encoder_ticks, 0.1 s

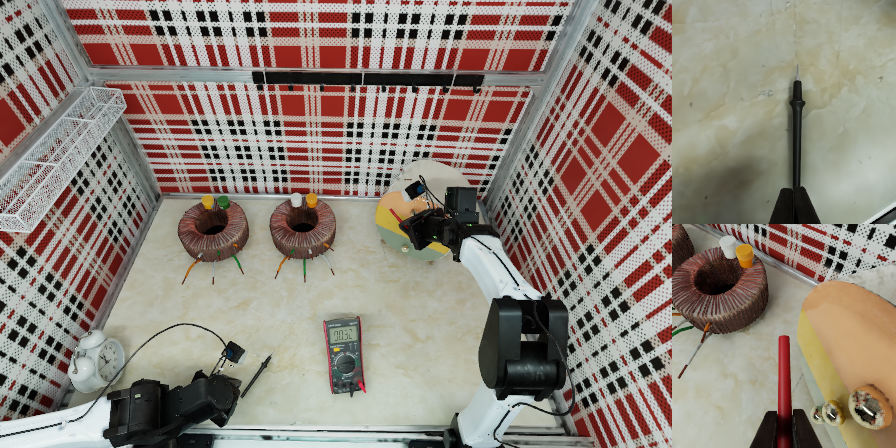R joints 1 99 77 -22 -30 -25, 474 -215 209, 63 51 -59, 63 -78 0, 8. L joints -71 32 17 -43 -25 -34, 121 168 72, 54 -31 -78, -50 -87 0, 0. Camera -117 -48 887, 66 1 -76, 2 -100 1
2057,3172,2928,1801,1701,1758,8,1243,2413,2236,1559,1768,1659,0

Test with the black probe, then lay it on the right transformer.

2069,3147,2896,1818,1720,1782,0,1243,2419,2238,1561,1768,1660,30
